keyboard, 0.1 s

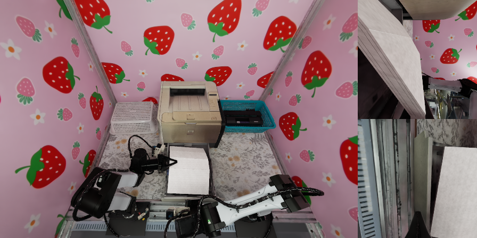R 43 779 127, -26 87 42, 0 -44 90, 0. L -24 753 327, 98 13 16, 13 -99 1, 10. Camera 888, 0 77 64, 100 0 0

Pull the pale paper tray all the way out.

L> d1 f9 w3 j1 x10
